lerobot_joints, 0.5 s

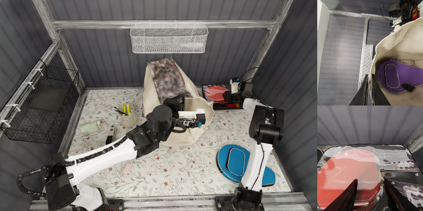R joints -14 130 94 -2 -13 -9, 604 -414 76, 80 4 -60, 4 -100 -1, 59. L joints -60 83 71 12 -31 84, 305 -48 384, 87 -49 0, -6 -11 -99, 7. Camera -137 53 865, 64 -2 -77, -2 -100 0
{"right_j1.pos": -14.2, "right_j2.pos": 129.6, "right_j3.pos": 94.1, "right_j4.pos": -2.1, "right_j5.pos": -13.1, "right_j6.pos": -9.2, "right_grip.pos": 63, "left_j1.pos": -60.0, "left_j2.pos": 83.0, "left_j3.pos": 71.4, "left_j4.pos": 12.4, "left_j5.pos": -30.6, "left_j6.pos": 83.6, "left_grip.pos": 7}

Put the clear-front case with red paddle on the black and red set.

{"right_j1.pos": -15.4, "right_j2.pos": 126.4, "right_j3.pos": 95.4, "right_j4.pos": -6.9, "right_j5.pos": -11.9, "right_j6.pos": -8.5, "right_grip.pos": 63, "left_j1.pos": -60.0, "left_j2.pos": 83.0, "left_j3.pos": 71.4, "left_j4.pos": 12.4, "left_j5.pos": -30.6, "left_j6.pos": 83.6, "left_grip.pos": 0}
